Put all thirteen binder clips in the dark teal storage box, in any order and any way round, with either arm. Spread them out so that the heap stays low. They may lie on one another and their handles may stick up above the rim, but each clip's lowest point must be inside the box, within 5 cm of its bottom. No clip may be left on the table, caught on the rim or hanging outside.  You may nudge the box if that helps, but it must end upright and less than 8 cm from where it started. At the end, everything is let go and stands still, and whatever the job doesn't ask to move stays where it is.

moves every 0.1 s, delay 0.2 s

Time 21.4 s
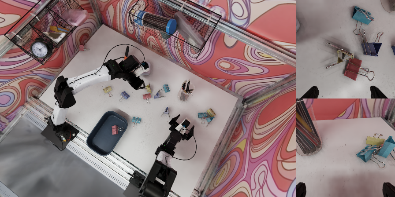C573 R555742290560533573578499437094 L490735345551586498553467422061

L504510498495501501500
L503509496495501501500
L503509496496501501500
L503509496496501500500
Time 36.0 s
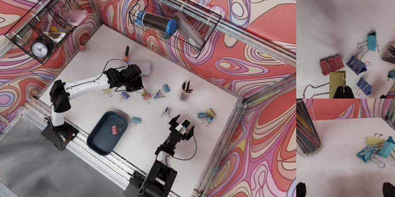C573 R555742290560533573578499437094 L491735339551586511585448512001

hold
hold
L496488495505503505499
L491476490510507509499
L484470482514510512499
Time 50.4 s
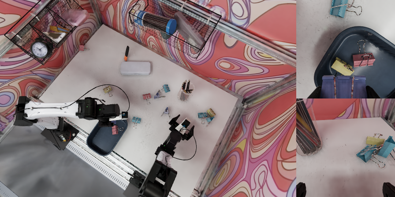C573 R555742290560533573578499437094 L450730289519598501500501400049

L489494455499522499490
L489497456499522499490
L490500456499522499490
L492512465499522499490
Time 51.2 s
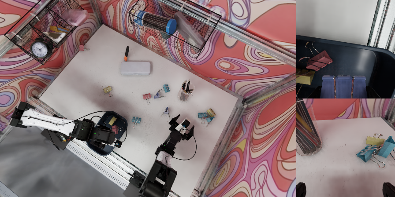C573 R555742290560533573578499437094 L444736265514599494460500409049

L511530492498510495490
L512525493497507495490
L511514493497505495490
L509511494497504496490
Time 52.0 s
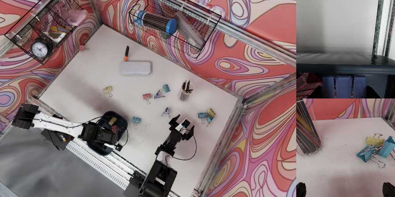C573 R555742290560533573578499437094 L444752263516598491449500414049

L504509496498503498490
L504509496498503498490
L504509496499503499490
L503507496499503499490
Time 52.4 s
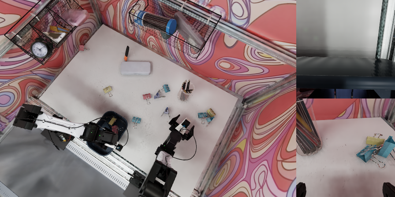C573 R555742290560533573578499437094 L444755263516598491449500414049

L503504496499503499490
L502501497498503499490
L502501497499503499490
L501501497499503499490
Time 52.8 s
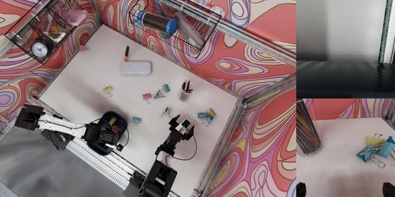C573 R555742290560533573578499437094 L445757263516598491449501414049

L501501497499503499490
L500501497499502500514
L500500497499502500512
L500500498499501500511
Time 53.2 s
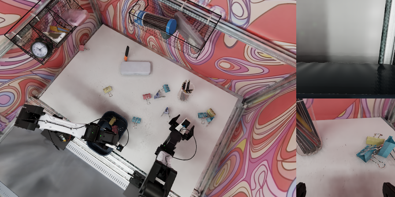C573 R555742290560533573578499437094 L445757263517598490448501415049

hold
hold
hold
hold
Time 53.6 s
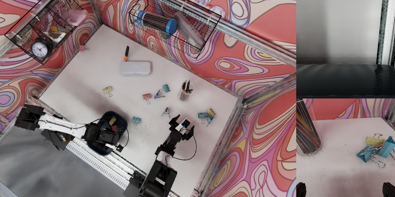C573 R555742290560533573578499437094 L445757262517598489446500416059

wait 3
L500482501
L500465502
L500452510500501500519
L499444518500502499519
L494453530501504500511
L488465537503506503500
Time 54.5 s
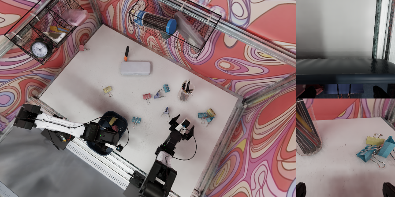C573 R555742290560533573578499437094 L446750263516598489446500416073

L485478541503509504500
L486483542503510504500
L488485542502511502500
L490485541502511501500
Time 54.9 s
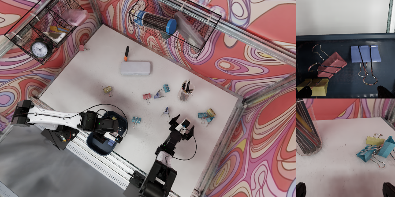C573 R555742290560533573578499437094 L445742276514599491444500417078

L491486541502512501500
L492487541502512501500
L492490541502512501500
L492493540502512502500
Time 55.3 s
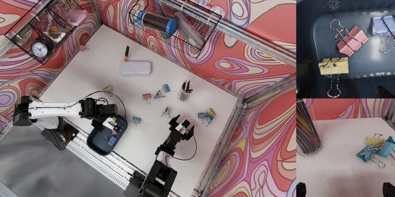C573 R555742290560533573578499437094 L442740290510599492439500420078

L491496540502512503500
L492495540502512503500
L491495542502512503500
L491495542503512503500
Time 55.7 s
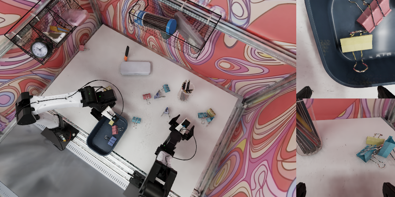C573 R555742290560533573578499437094 L440740306508599493433500426078

L490496543503511504500
L490496543503511504500
L489497543503511504500
L488497543503511504500
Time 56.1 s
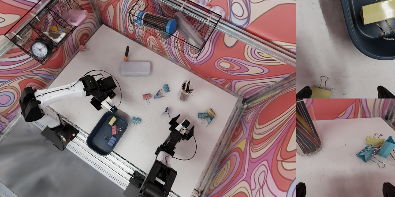C573 R555742290560533573578499437094 L438740319506600494428500430078

L490497528503509504500
L491496525502509504500
L491496523502508504500
L492496525502507504500
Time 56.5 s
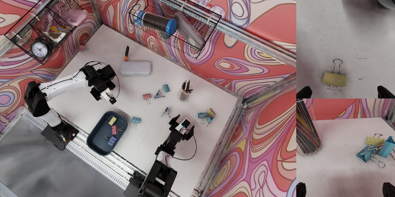C573 R555742290560533573578499437094 L436741331504600496424501436078

L491497519501504504500
L492496515501504504500
L493496512500503503500
L493496513500502503500
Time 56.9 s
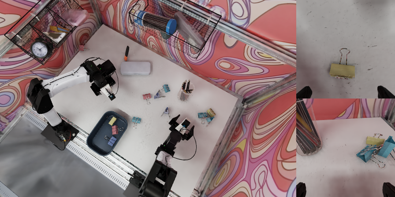C573 R555742290560533573578499437094 L436741338503600498420501440078

L492496512
L492496510500501503500
L493496509
L493496509
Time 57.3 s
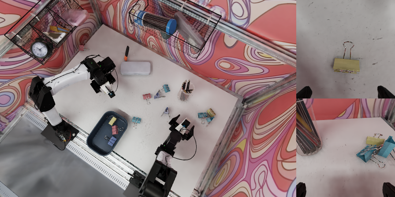C573 R555742290560533573578499437094 L435741342502600498419501441078

L493496509
L493496506
L493496503
L494496501
